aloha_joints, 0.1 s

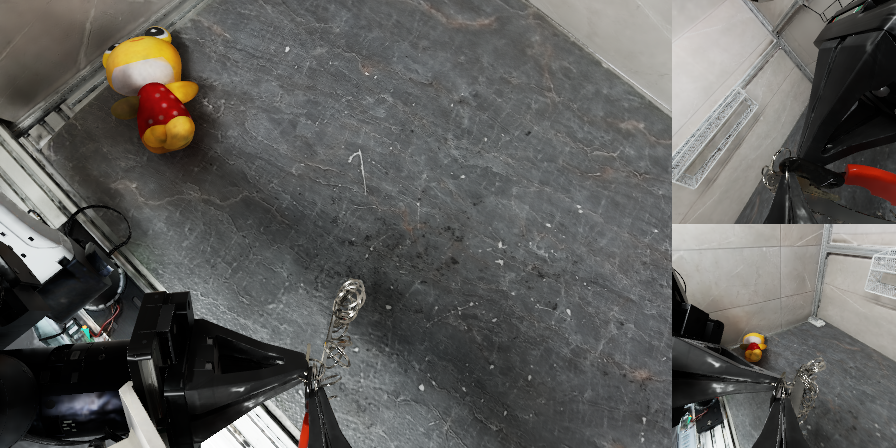R joints 78 49 57 -20 20 4, 120 -14 372, 52 84 -19, 85 -53 0, 1. L joints -94 52 53 -8 -54 38, 122 23 372, 77 -64 -9, -51 -52 -68, 2. Camera 145 -2 750, 19 18 -97, 70 -71 0
[-1.637, 0.902, 0.918, -0.134, -0.940, 0.663, 0.02, 1.362, 0.860, 1.001, -0.344, 0.340, 0.064, 0.01]

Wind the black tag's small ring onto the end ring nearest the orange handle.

[-1.622, 0.905, 0.970, -0.197, -1.007, 0.497, 0.00, 1.362, 0.860, 1.001, -0.344, 0.341, 0.064, 0.00]
